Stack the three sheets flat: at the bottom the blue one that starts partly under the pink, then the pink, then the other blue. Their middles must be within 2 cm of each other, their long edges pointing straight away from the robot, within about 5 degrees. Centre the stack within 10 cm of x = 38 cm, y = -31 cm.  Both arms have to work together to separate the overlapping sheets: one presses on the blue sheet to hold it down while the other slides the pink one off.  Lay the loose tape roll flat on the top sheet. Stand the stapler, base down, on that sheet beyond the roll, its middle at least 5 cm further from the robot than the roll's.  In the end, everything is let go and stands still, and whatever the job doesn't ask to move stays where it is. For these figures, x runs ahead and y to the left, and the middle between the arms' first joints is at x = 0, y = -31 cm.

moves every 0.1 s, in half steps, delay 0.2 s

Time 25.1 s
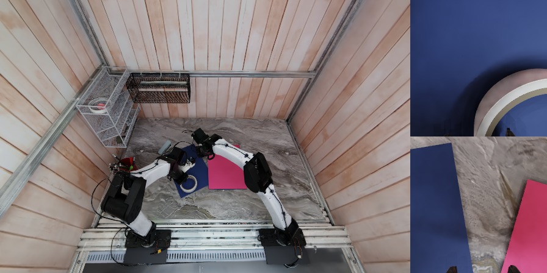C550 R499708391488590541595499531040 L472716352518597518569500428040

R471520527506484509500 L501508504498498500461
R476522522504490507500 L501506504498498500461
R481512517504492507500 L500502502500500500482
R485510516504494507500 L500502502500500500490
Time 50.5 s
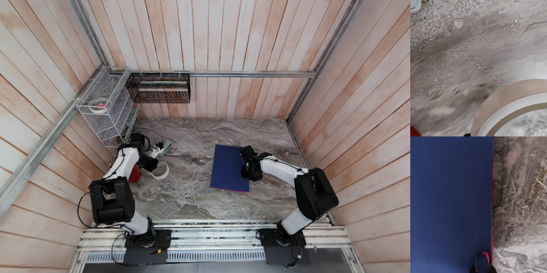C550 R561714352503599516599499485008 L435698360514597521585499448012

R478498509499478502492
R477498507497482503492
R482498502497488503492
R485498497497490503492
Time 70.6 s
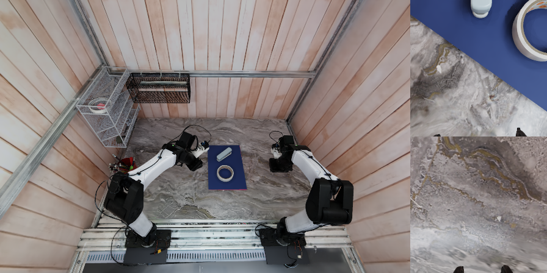C550 R595702356500599517600500500029 L494692363539588529560500420055

L504482491505506495500
L504484491503506497500
L505490495
L503498497
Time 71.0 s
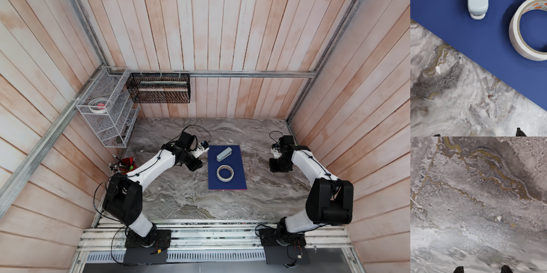C550 R595702356500599517600500500029 L494690362541587529558500419055

hold
hold
hold
hold
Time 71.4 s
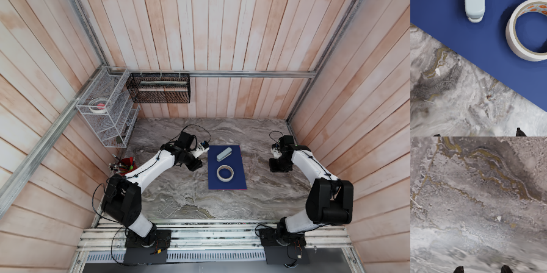C550 R595702356500599517600500500029 L494690362542586529557500418055

hold
hold
hold
hold
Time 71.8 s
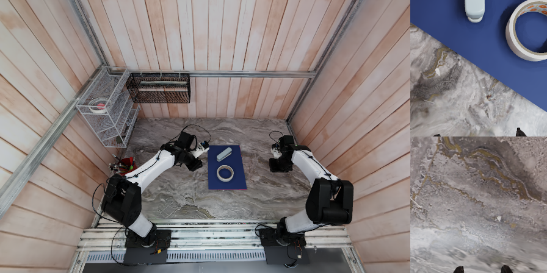C550 R595702356500599517600500500029 L494690362542586529557500418055

hold
hold
hold
hold
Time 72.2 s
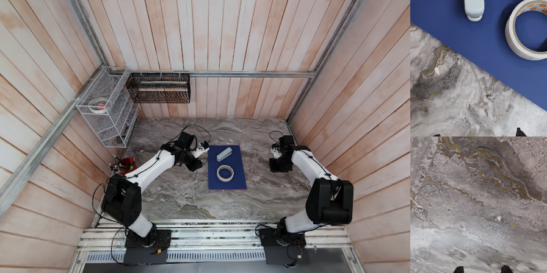C550 R595702356500599517600500500029 L494690362541586529557500418055

done
